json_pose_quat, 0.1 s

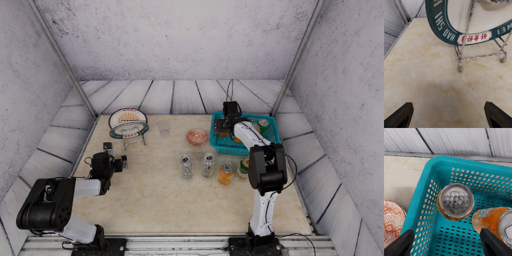R 533 -233 141, 66 3 -75, 5 -100 0, 82. L 384 329 70, 86 12 -50, 11 -99 -6, 88. Camera -140 -64 884, 66 0 -75, 0 -100 -1
{"right": {"position": [0.533, -0.233, 0.141], "rotation": [0.009, -0.935, -0.024, -0.355], "gripper": 0.082}, "left": {"position": [0.384, 0.329, 0.070], "rotation": [0.054, -0.864, -0.031, -0.499], "gripper": 0.088}}

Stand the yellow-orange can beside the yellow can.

{"right": {"position": [0.548, -0.238, 0.145], "rotation": [-0.003, -0.929, -0.005, -0.370], "gripper": 0.083}}
